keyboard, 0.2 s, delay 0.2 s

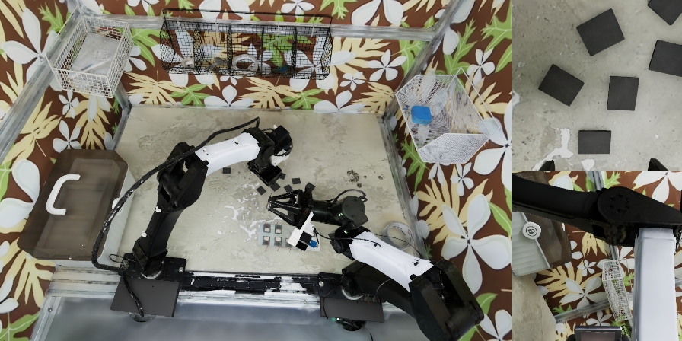R 54 653 301, -98 -16 9, 18 -95 25, 22. L 52 856 494, 13 99 8, 67 -3 -74, 54. Camera 926, 1 85 52, 100 -2 0

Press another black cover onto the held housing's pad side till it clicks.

R> x12
